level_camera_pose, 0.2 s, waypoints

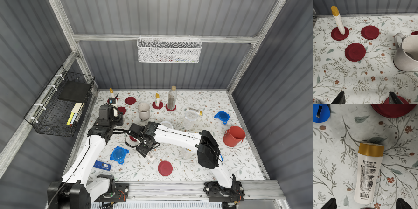R -51 801 322, -11 99 10, 64 -1 77, 66. L -223 683 476, 0 59 81, 100 0 -1, 51. Camera 893, 1 78 63, 100 -1 0
R487700331489599510564499577066 L444671369500559581600500499051

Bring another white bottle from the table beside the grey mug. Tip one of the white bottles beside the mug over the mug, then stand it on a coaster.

R499679335483598506551504586067 L445672367501563578600495503051
